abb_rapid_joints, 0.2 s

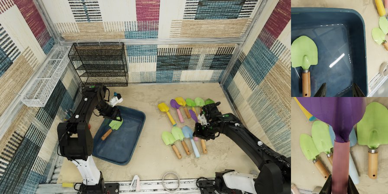R joints 13 72 53 -57 -11 25, 238 -219 108, 19 23 -95, -18 -95 -27, 23. L joints -2 104 92 -79 27 27, 332 221 151, -3 -45 -89, -46 -79 41, 43. Camera -116 64 876, 64 -1 -77, -3 -100 -1
T_ROB_R: MoveAbsJ [12.7,71.5,53.0,-56.6,-10.8,25.3], vmax, fine, tool0;
T_ROB_R: g_MoveTo 23.2;
T_ROB_L: MoveAbsJ [-1.7,103.9,92.1,-79.0,26.6,26.7], vmax, fine, tool0;
T_ROB_L: g_MoveTo 43.3;

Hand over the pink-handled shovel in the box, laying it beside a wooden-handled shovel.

T_ROB_R: MoveAbsJ [11.8,69.2,50.5,-62.9,-0.9,22.9], vmax, fine, tool0;
T_ROB_R: g_MoveTo 0.0;
T_ROB_L: MoveAbsJ [-0.7,102.0,89.1,-80.1,18.4,29.9], vmax, fine, tool0;
T_ROB_L: g_MoveTo 44.4;
